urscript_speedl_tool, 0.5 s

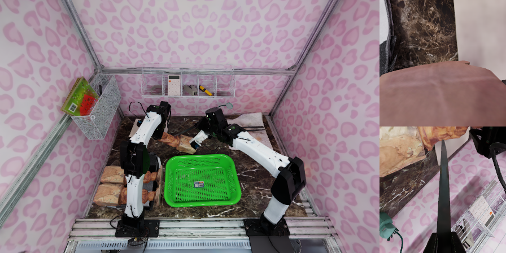R 35 630 536, -51 57 65, -66 -74 13, 15. L -204 747 574, -30 93 20, 15 -17 97, 53. Camera 889, -1 76 65, 100 1 0

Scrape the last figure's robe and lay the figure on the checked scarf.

speedl(in_tool([0.047, 0.070, 0.089, -0.08, 0.09, -0.06]), a=5) # right
rq_move(255) # right
speedl(in_tool([0.000, 0.000, 0.000, 0.00, 0.00, 0.00]), a=5) # left
rq_move(218) # left
